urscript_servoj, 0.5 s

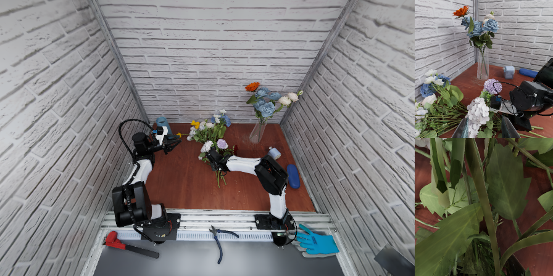R joints 49 115 73 -24 23 23, 344 -7 28, 54 3 -84, 31 -94 16, 31. L joints 15 78 46 30 80 1, 339 219 295, 41 -91 0, -91 -41 2, 29. Camera -131 64 894, 63 0 -78, 1 -100 1
servoj([0.8611, 2.0018, 1.2818, -0.4158, 0.3936, 0.4029]) # right
rq_move(167) # right
servoj([0.2595, 1.3580, 0.8064, 0.5192, 1.3967, 0.0110]) # left
rq_move(172) # left

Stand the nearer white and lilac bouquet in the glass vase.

servoj([0.8614, 2.0033, 1.3029, -0.4290, 0.3971, 0.4033]) # right
rq_move(255) # right
rq_move(170) # left
